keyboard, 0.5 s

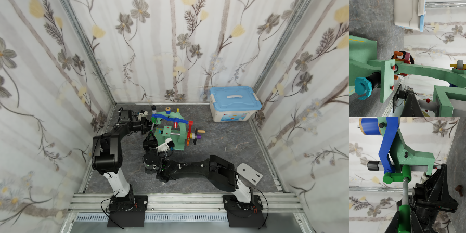R -125 638 398, -11 -3 99, 1 100 3, 13. L -119 717 516, 96 17 21, 17 -99 3, 0. Camera 897, 0 78 63, 100 0 0

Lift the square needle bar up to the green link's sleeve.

R> x13
